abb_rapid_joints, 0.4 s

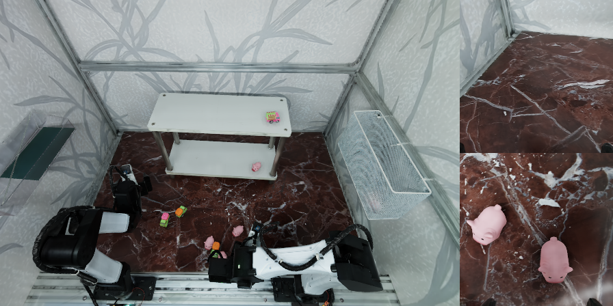R joints 86 80 47 -64 34 108, 107 -123 82, 54 -14 -83, -32 -95 -5, 59. L joints -1 91 21 51 -22 -3, 385 355 98, 89 34 -30, 34 -94 -6, 91. Camera -110 -52 894, 62 0 -78, 1 -100 0
T_ROB_R: MoveAbsJ [86.3,79.7,47.3,-63.8,33.9,107.6], vmax, fine, tool0;
T_ROB_R: g_MoveTo 59.3;
T_ROB_L: MoveAbsJ [-0.6,90.6,21.3,50.7,-21.8,-3.1], vmax, fine, tool0;
T_ROB_L: g_MoveTo 90.8;

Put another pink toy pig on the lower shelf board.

T_ROB_R: MoveAbsJ [86.7,81.3,46.0,-64.6,33.0,108.0], vmax, fine, tool0;
T_ROB_R: g_MoveTo 59.9;
